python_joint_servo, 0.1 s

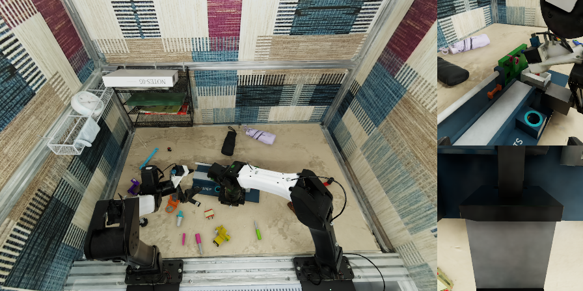R joints 53 119 92 -61 0 64, 237 18 46, 0 2 -100, -18 -98 -2, 12. L joints 3 87 26 29 67 31, 309 168 125, 39 -89 -22, -92 -40 -2, 89. Camera -109 69 863, 63 0 -78, -2 -100 -1
right.servo_j([0.932, 2.083, 1.600, -1.063, -0.003, 1.115])
right.gripper.move(0.012)
left.servo_j([0.051, 1.514, 0.460, 0.508, 1.162, 0.540])
left.gripper.move(0.089)

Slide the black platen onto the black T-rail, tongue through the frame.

right.servo_j([0.925, 2.082, 1.573, -1.052, 0.013, 1.115])
right.gripper.move(0.006)
